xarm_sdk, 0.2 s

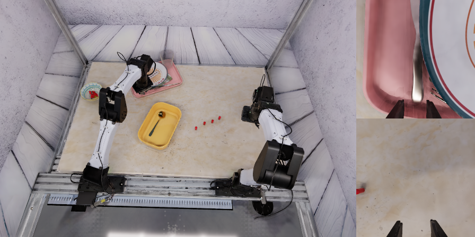R 316 -369 121, 41 -8 -91, -19 -98 0, 29. L 515 177 29, 14 10 -98, 58 -81 0, 22. Camera -165 -37 951, 48 1 -87, 3 -100 1
right.set_servo_cartesian([315.9, -369.3, 121.1, 179.9, -24.6, -10.9])
right.set_gripper_position(284)
left.set_servo_cartesian([515.2, 176.8, 28.9, 179.8, -10.0, 35.6])
left.set_gripper_position(219)

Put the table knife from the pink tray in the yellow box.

right.set_gripper_position(295)
left.set_servo_cartesian([515.3, 175.6, 26.6, 179.8, -9.8, 35.5])
left.set_gripper_position(213)
